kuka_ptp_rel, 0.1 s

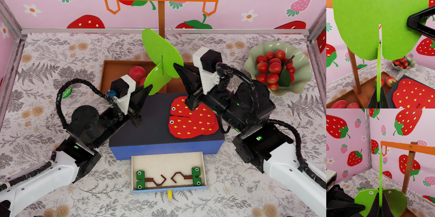R joints 32 77 53 25 -14 0, 355 -37 346, 70 72 2, 72 -70 0, 3. L joints -33 84 37 48 12 0, 353 42 255, 72 -69 2, -69 -72 0, 3. Camera 5 -6 867, 43 1 -90, 0 -100 -1

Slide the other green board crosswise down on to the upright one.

R: PTP_REL {A1 0.06, A2 0.08, A3 -0.45, A4 0.68, A5 0.05, A6 0.00}
R: GRIP(0.0)
L: GRIP(0.0)
